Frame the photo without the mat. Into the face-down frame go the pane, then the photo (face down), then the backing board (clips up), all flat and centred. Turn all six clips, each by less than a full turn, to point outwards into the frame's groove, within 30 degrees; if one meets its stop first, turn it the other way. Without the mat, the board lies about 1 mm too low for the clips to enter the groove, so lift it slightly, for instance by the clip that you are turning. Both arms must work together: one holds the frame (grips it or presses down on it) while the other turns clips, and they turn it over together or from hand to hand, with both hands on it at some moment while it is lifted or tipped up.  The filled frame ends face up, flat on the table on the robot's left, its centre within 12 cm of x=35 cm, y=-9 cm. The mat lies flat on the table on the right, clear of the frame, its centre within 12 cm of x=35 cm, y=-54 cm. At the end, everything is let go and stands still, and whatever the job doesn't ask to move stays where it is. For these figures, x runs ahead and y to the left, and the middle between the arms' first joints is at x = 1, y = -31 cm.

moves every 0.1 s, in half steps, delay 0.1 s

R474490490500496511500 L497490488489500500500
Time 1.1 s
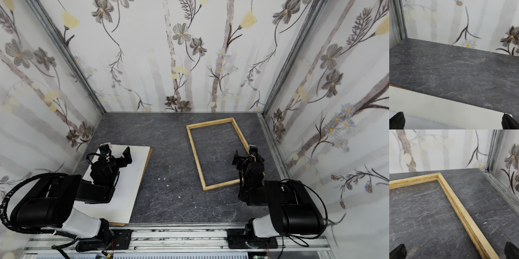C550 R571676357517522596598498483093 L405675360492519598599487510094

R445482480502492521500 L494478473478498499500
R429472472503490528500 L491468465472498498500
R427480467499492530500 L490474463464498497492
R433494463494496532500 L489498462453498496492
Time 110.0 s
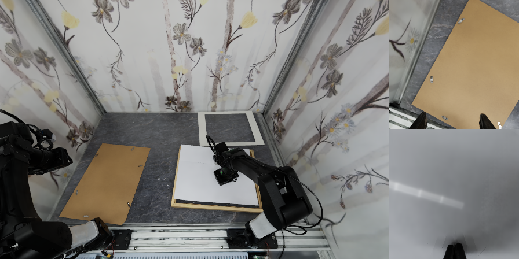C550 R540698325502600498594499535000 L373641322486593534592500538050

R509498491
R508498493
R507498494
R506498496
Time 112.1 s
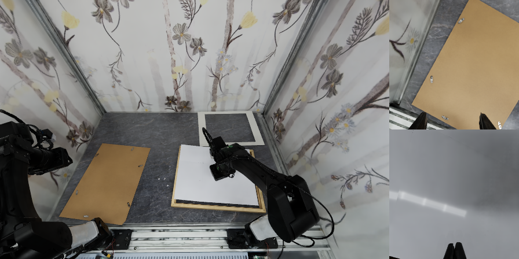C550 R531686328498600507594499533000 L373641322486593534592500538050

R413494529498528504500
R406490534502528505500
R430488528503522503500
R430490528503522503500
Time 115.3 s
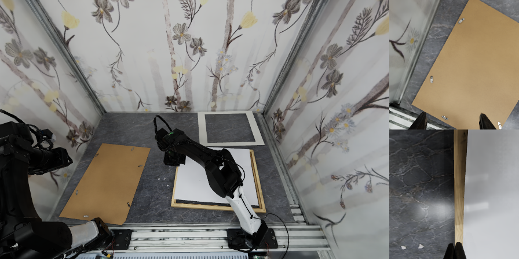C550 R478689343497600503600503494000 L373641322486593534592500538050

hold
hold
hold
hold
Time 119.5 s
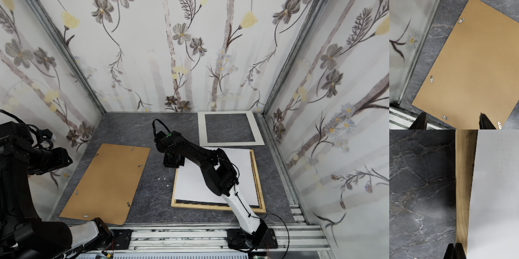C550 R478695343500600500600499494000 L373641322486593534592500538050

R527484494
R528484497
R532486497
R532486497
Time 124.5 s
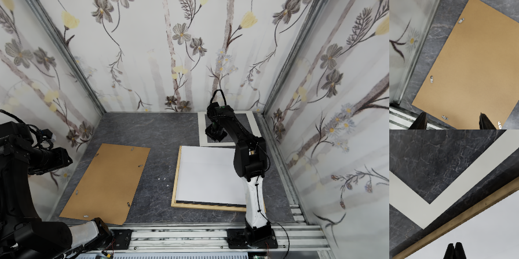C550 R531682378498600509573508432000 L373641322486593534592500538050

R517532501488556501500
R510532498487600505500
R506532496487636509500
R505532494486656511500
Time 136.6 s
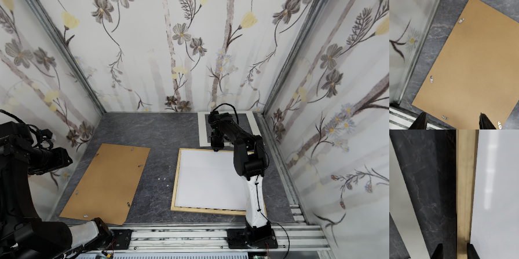C550 R534695372500600498494498400019 L373641322486593534592500538050

hold
R500500500500500500507
R500500500500500500507
hold
hold
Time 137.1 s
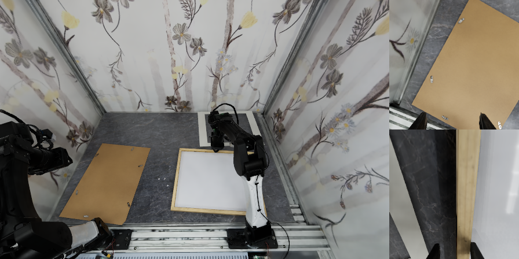C550 R534695372500600498494498400026 L373641322486593534592500538050

hold
hold
hold
hold
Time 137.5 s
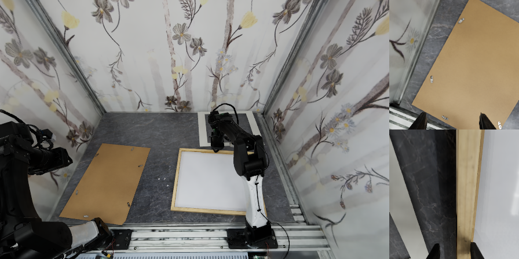C550 R534695372500600498494498400026 L373641322486593534592500538050

hold
hold
R500486500
R500470500
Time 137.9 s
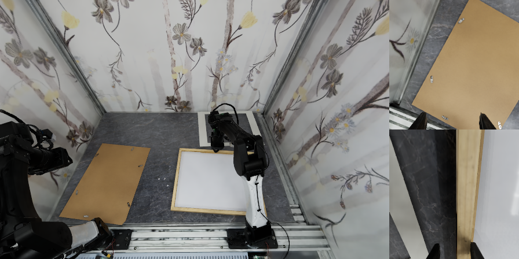C550 R534695372500600498494498400026 L373641322486593534592500538050

R500456500
R502452496
R501444487500486500500
R502438481500470500500
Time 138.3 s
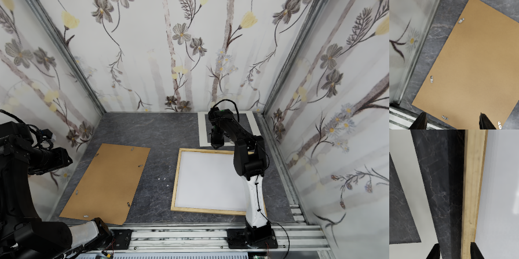C550 R533689374499600500495500400026 L373641322486593534592500538050

R500430476504456500500
R497412477510448502500
R493400471515444505500
R490396465518442504500
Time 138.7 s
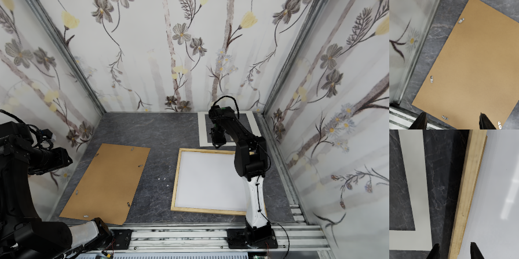C550 R534683372500600499511499401026 L373641322486593534592500538050

R484404453518440504496
R482418443514440502500
R480428436513440501500
R479432434513440501500
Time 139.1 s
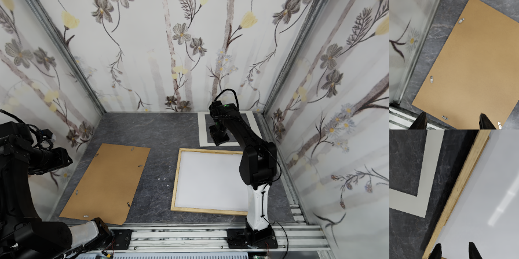C550 R531670366497600506537507407023 L373641322486593534592500538050

R477434428514440502500
R475434423516440503500
R473438418516442503500
R472442417519444502500
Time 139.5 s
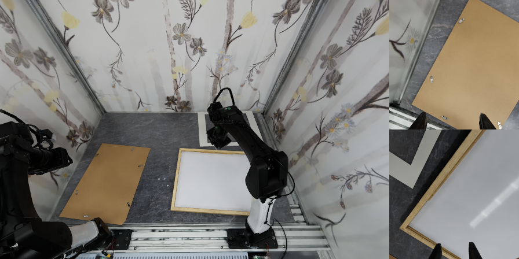C550 R528662355494599510561511421023 L373641322486593534592500538050

R477456439514456502500
R477462439514460502500
R478464437514460502500
R481470435513464501500
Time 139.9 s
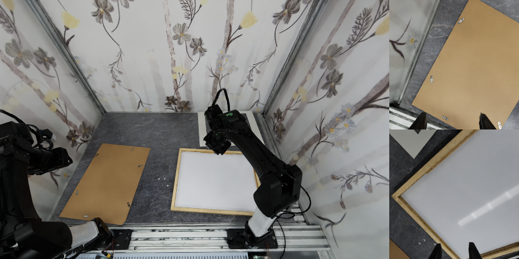C550 R523656345491599513576515437023 L373641322486593534592500538050

R478464433516464503500
R480468438514468502500
R482476442513472501500
R486478452513476501500
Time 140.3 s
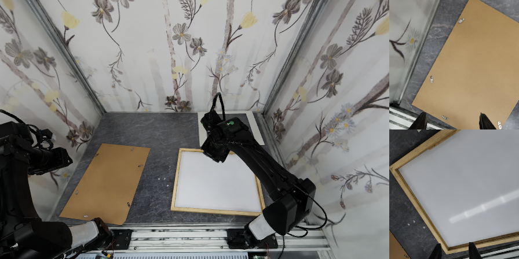C550 R519652334488598516586519452023 L373641322486593534592500538050

R495484463511480500500
R499486469509484500500
R499488473509486500500
R498490475509488500500
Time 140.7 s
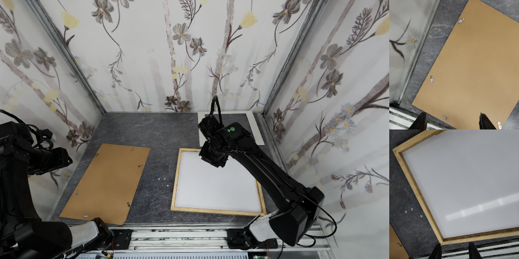C550 R517650329486597517589520459023 L373641322486593534592500538050

R499490478509490500500
R503490479509490500500
R502490481509490500500
R504490482509490500500
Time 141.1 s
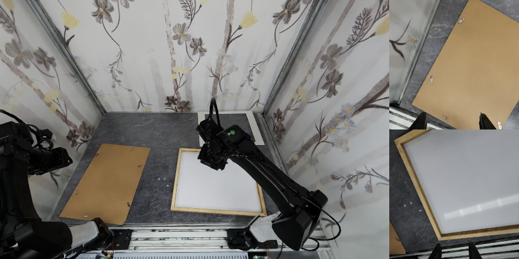C550 R516649326484597518591521464023 L373641322486593534592500538050

R504492486507492499500
R506492492507494499500
R507494494507496499500
R506494496507496499500
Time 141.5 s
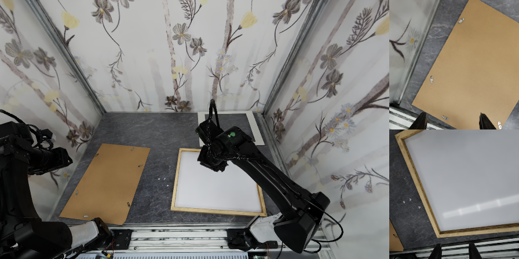C550 R515649324484597517592521466023 L373641322486593534592500538050

R506494496506496501500
R508494497506498501500
R505494498506498501500
R504496502
R498498504
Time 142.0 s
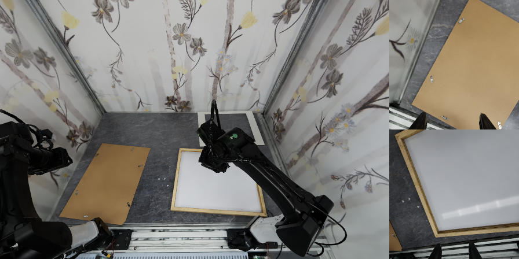C550 R516648323484597519592521467023 L373641322486593534592500538050

R498502505
R496500505
R497500503
hold
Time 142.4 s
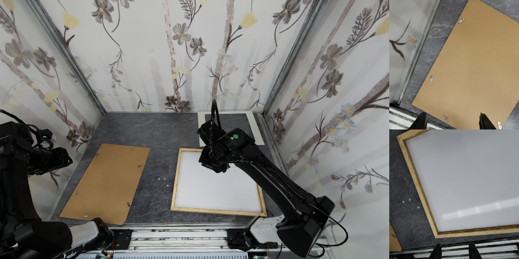C550 R516648323484597520592522468023 L373641322486593534592500538050

hold
hold
L527508514497510501494
L551516527495522502494
L569524536492528503500
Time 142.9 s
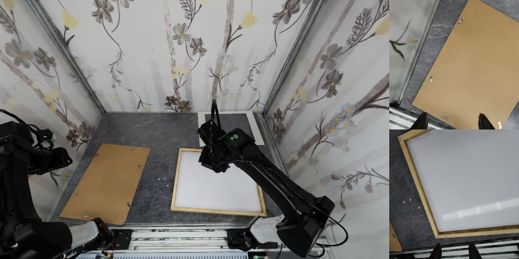C550 R516648323484597520592522468023 L375641322487593534593500536047

L573530537490528502492
L569532538491526505492
L558532537491524505495
L558538537491526505492
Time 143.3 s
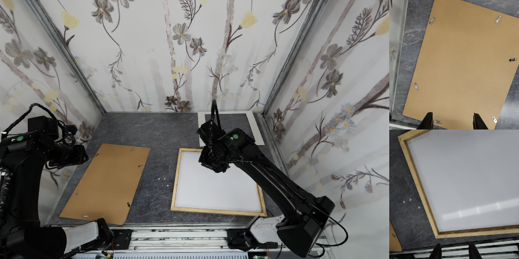C550 R516648323484597520592522468023 L387644328492594533598502518038

L559540540489526506492
L552538535491524505500
L554540535490526507492
L552544535490528507493
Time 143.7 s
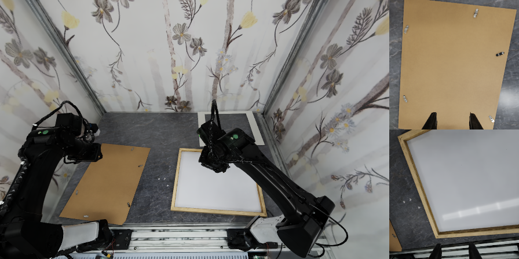C550 R516648323484597520592522468023 L399650334496596529600504499029

L546538529493526506500
L548544530490530507500
L550548531490536507500
L541540525492530507500
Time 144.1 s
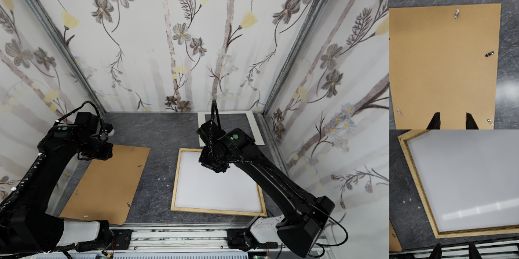C550 R516648323484597520592522468023 L407655339498597526599506484023

L541546525492534507500
L543548526492540507500
L550560529490548508500
L553570528487552509500
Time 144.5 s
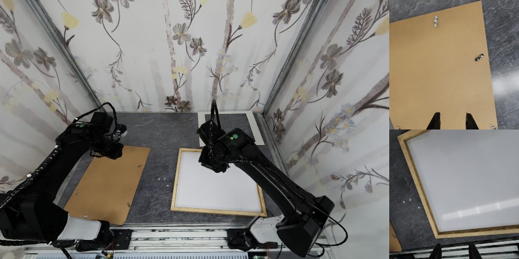C550 R516648323484597520592522468023 L415661343500598522594507466023

L548572524488552508500
L543570522490552508500
L538572517490554508500
L535574516490554508500
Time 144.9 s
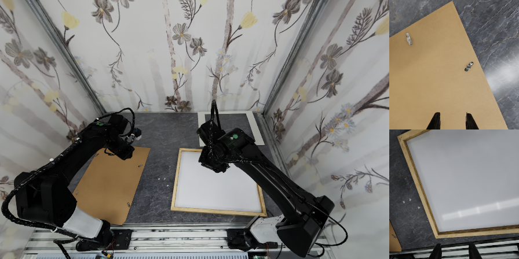C550 R516648323484597520592522468023 L422671348501599516582508443023

L530578511488556508500
L523576508488554508500
L516558503491542505500
L512550499492536503500
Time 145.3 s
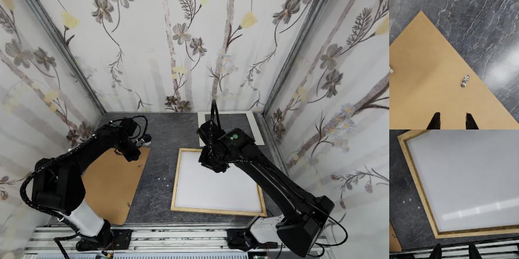C550 R516648323484597520592522468023 L426681350501599511567508426023

L511544496494532504500
L511546494492530503500
L511546490489526504500
L507540490490522502500
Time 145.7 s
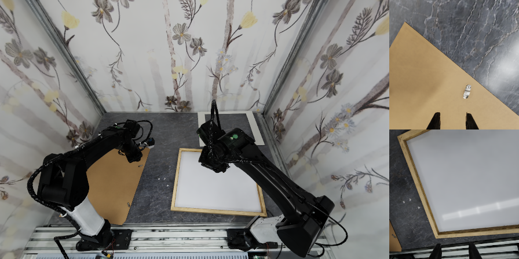C550 R516648323484597520592522468023 L427687352501599510554508416023

L506534487492520503500
L504532486492518503500
L504534486490518502500
L504536486490518502500
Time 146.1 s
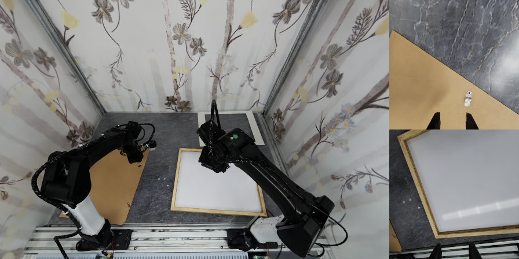C550 R516648323484597520592522468023 L428690352501600510547508412023

L503532484490514502500
L503524484492510503500
L503518484493506501500
L503516484493504501500
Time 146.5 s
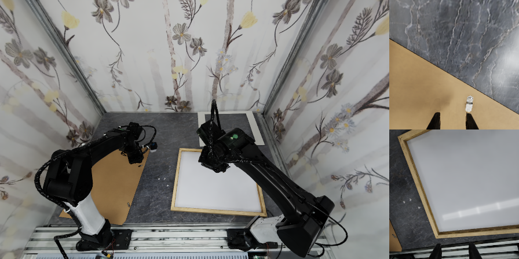C550 R516648324484597520592522468023 L428692353501600509542507410023

L503516484492504503500
L503516484490504502500
L502514486493502501500
L499512487493502501500
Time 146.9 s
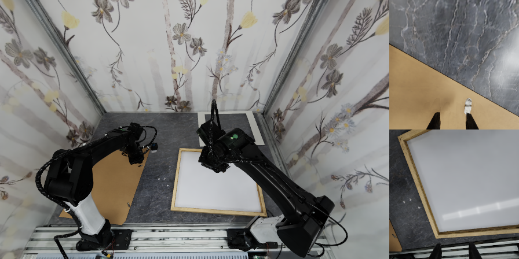C550 R516648324484597520592522468023 L429693352501600508541507409023

L498504490
L498500495
hold
hold
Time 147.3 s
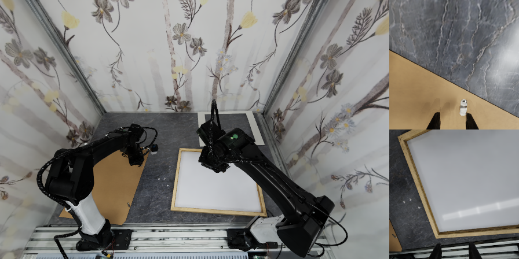C550 R516648324484597520592522468023 L428694351501600505540505408023

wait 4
L505502498
L510504493
L507514490498498499500
L505524489496498500500
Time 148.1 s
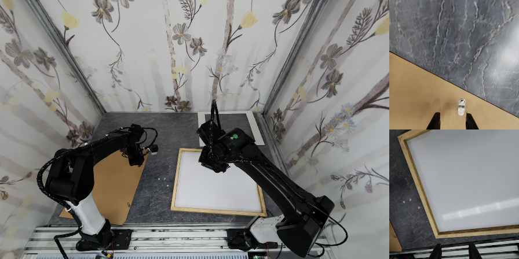C550 R516648323484597520592522468023 L429695350500600504539504408023

L501530492493498501500
L502534495491498500500
L502524496495498502495
L503512499498498499495
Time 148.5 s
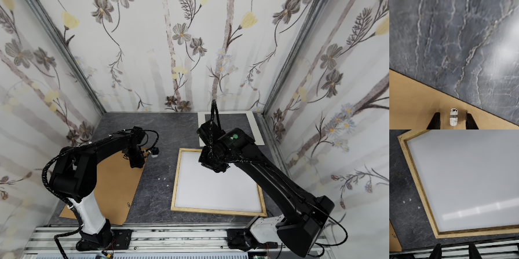C550 R516648323484597520592522468023 L428699348499600499539500408023

L504502502503498499491
L504504500501498498494
L504502500501498498492
L504502500501498498495
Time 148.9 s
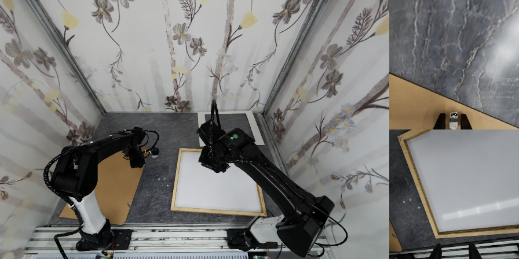C550 R516648323484597520592522468023 L428700348499600499539500408012

L504502500501498498490
L504504500500498500493
L504502500500498500493
L504502500501498498494
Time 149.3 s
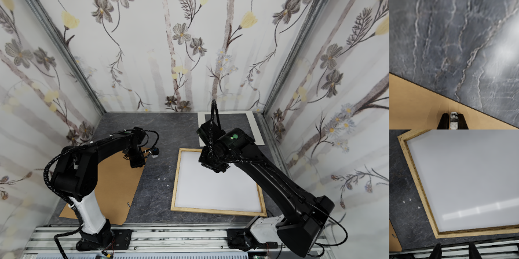C550 R516648323484597520592522468023 L428700348499600499540500408008

L514488504
L526474512
L546472521
L560472532
